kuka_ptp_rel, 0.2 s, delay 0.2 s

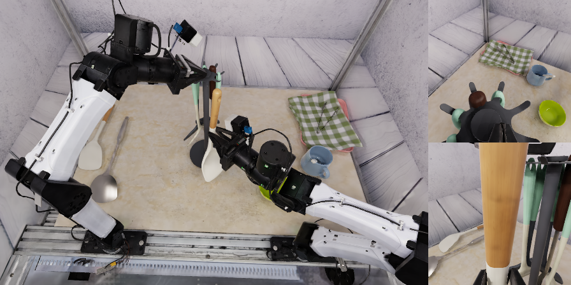R joints 57 57 40 15 9 3, 223 -10 323, 68 73 -1, 73 -68 -3, 16. L joints -27 92 114 -51 33 13, 339 32 424, 41 -82 -40, -88 -47 6, 0. Camera -142 -11 825, 56 1 -83, 3 -100 2

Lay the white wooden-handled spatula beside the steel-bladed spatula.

R: PTP_REL {A1 -8.74, A2 2.78, A3 3.22, A4 -1.54, A5 -19.17, A6 -0.90}
R: GRIP(0.0)
L: PTP_REL {A1 -0.69, A2 -8.35, A3 -19.97, A4 16.35, A5 7.63, A6 -2.93}
L: GRIP(30.8)
